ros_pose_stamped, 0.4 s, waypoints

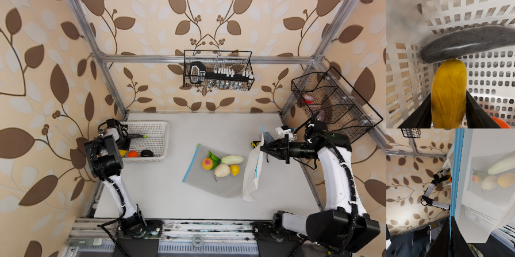R 238 -210 323, 30 86 -41, -15 -38 -91, 3. L 427 488 29, 28 14 -95, -2 -99 -15, 49. Camera -123 62 889, 63 1 -78, 1 -100 0
right_pose: {position: {x: 0.2382, y: -0.2100, z: 0.3234}, orientation: {x: -0.826, y: 0.149, z: -0.085, w: 0.537}}
right_gripper: {position: 0.0029}
left_pose: {position: {x: 0.4271, y: 0.4879, z: 0.0290}, orientation: {x: -0.987, y: 0.022, z: -0.142, w: 0.072}}
left_gripper: {position: 0.0486}

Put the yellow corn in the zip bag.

right_pose: {position: {x: 0.2381, y: -0.2098, z: 0.3234}, orientation: {x: -0.826, y: 0.149, z: -0.086, w: 0.537}}
right_gripper: {position: 0.0000}
left_pose: {position: {x: 0.4301, y: 0.4884, z: 0.0309}, orientation: {x: -0.985, y: 0.027, z: -0.150, w: 0.077}}
left_gripper: {position: 0.0372}
